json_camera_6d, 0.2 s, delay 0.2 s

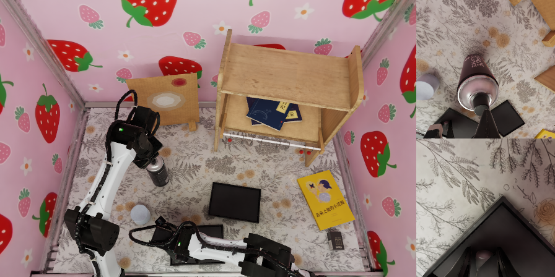R -104 379 1006, -17 31 94, 69 -64 34, 33. L -193 61 950, 6 29 95, 68 -71 17, 0. Camera 1085, 0 -47 -88
{"right": {"position": [-0.104, 0.379, 1.006], "rotation": [-0.701, -0.705, 0.104, 0.692, -0.638, 0.338], "gripper": 0.033}, "left": {"position": [-0.193, 0.061, 0.950], "rotation": [-0.730, -0.640, 0.241, 0.681, -0.711, 0.175], "gripper": 0.000}}

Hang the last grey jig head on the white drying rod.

{"right": {"position": [-0.105, 0.380, 1.007], "rotation": [-0.700, -0.707, 0.103, 0.693, -0.637, 0.339], "gripper": 0.027}, "left": {"position": [-0.193, 0.061, 0.950], "rotation": [-0.730, -0.640, 0.241, 0.681, -0.711, 0.175], "gripper": 0.000}}
